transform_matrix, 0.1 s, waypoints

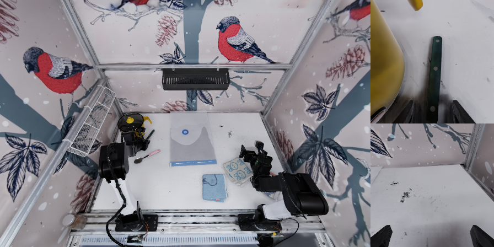R 364 -331 108, 97 -12 -23, -13 -99 -2, 91. L 481 338 13, 72 -26 -64, -34 -94 1, 47. Camera -98 64 897, 64 0 -77, -1 -100 0
right matrix: 0.225 -0.127 0.966 0.364 -0.045 -0.992 -0.120 -0.331 0.973 -0.017 -0.229 0.108; gripper: 0.091
left matrix: 0.602 -0.337 0.724 0.481 -0.209 -0.942 -0.264 0.338 0.771 0.008 -0.637 0.013; gripper: 0.047

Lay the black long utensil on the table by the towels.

left matrix: 0.589 -0.352 0.728 0.480 -0.215 -0.936 -0.279 0.335 0.779 0.008 -0.627 0.012; gripper: 0.046
